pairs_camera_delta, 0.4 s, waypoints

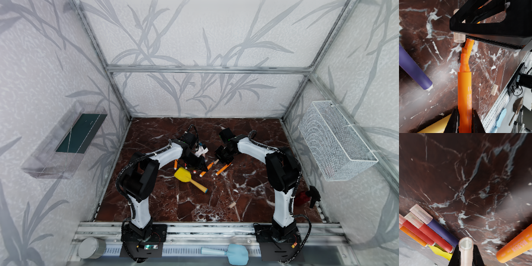R 101 164 951, -42 53 74, 69 71 -12, 14. L 29 198 875, 64 59 49, 68 -14 -72, 14. Camera 884, 1 -63 -78

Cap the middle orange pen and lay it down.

R: position x=-2 y=-12 z=-8 rotation rx=+2.0 ry=+0.4 rz=+1.3 grip=-14 | L: position x=+0 y=+0 z=+0 grip=-14
